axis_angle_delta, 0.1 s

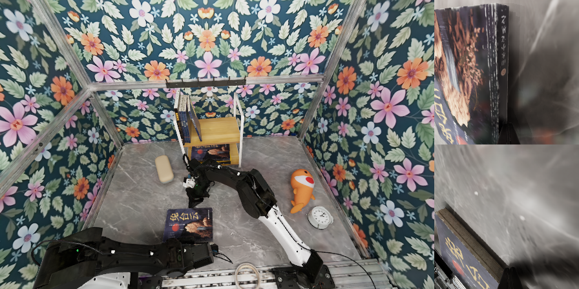R 300 115 13, -36 48 -80, 36 -72 -59, 0. L 134 110 16, 55 -4 -84, -84 0 -55, 0. Camera -99 0 821, 70 -3 -71, -6 -100 -2

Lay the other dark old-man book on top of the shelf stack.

right position: -2.0 -1.1 -2.0; rotation: -0.74 0.65 0.18 6.0
left position: 2.7 0.2 2.6; rotation: 0.20 -0.94 0.27 8.0
